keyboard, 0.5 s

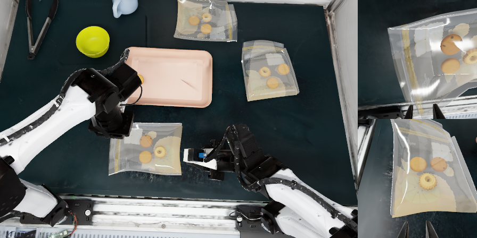R 41 845 172, -81 57 14, 9 -11 99, 16. L -163 796 231, 2 99 -13, 99 -4 -14, 20. Camera 918, 0 94 33, 100 0 0

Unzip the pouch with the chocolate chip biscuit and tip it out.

R> a16 f8 s15 i2 q4 x1 L> a4 f7 s3 q5 j1
